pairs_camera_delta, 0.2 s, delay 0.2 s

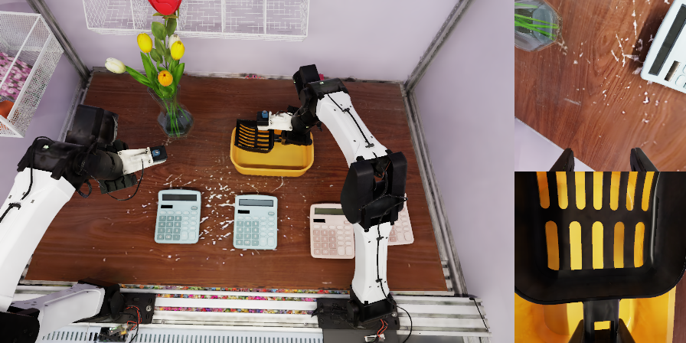R 81 -95 876, -35 32 88, 6 -93 36, 23. L -305 -6 719, -1 5 100, 27 96 -5, 45. Camera 840, 2 -44 -90

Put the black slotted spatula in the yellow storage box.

R: position x=-8 y=-3 z=-18 rotation rx=+2.2 ry=-1.0 rz=-0.2 grip=-23 | L: position x=+0 y=+0 z=+0 grip=+1
